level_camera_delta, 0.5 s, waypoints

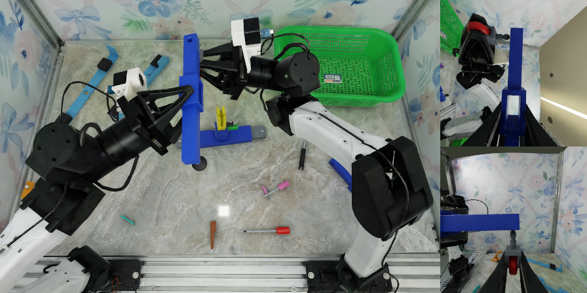R -50 458 364, -96 -28 -1, -2 2 100, 17. L -53 405 254, 83 -19 52, -22 -98 -1, 30. Camera 844, -1 92 39, 100 1 0

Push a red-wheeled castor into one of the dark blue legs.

R499496497502499500483 L500499501500499500470
